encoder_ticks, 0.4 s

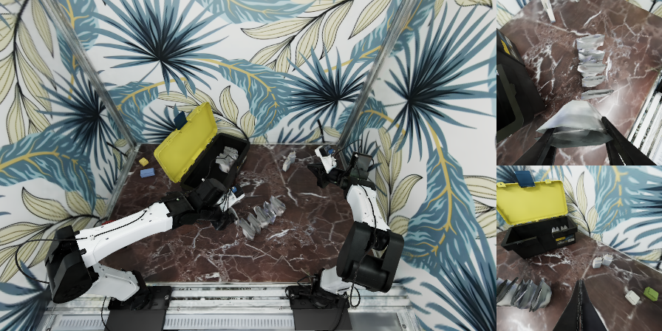R joints -20 85 61 -16 -54 -35, 401 -301 235, 69 62 -38, 67 -74 0, 0. L joints -51 83 65 -35 1 3, 237 1 178, 34 -48 -81, -82 -57 -1, 56. Camera -118 -58 894, 62 -1 -78, -1 -100 0
1820,3014,2739,1863,1431,1648,0,1462,2991,2785,1648,2063,2083,56

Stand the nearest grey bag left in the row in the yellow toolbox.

1820,3014,2739,1863,1431,1648,0,1580,3057,3014,1484,2091,2111,40
